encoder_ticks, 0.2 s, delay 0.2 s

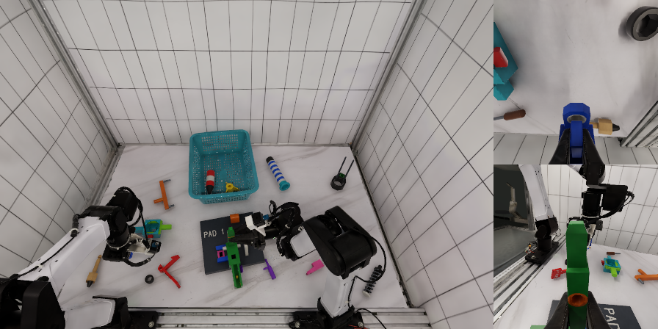R joints 26 104 27 80 -76 -5, 209 -20 157, -20 98 0, 97 20 11, 14. L joints -5 71 46 -63 -16 85, 188 333 87, 3 26 -96, -100 0 -3, 10. Camera -123 -60 886, 65 0 -76, 0 -100 0
2347,3232,2353,2954,1187,1996,14,1993,2855,2566,1328,1869,3016,10

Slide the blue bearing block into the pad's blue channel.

2345,3248,2355,2960,1186,2007,0,1985,2818,2570,1373,2024,2920,0
